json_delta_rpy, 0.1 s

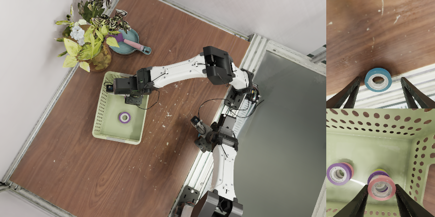R 441 -37 50, 33 13 -93, 39 -92 1, 53. L 54 -28 17, 16 -7 -98, -33 -94 1, 85. Camera 213 79 942, 8 -14 -99, -89 -45 0

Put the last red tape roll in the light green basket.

{"right": {"grip": 0.12}, "left": {"position": {"x": 0.3, "y": -0.3, "z": 0.3}, "rotation": {"roll": -0.2, "pitch": 0.0, "yaw": 0.2}, "grip": 0.89}}
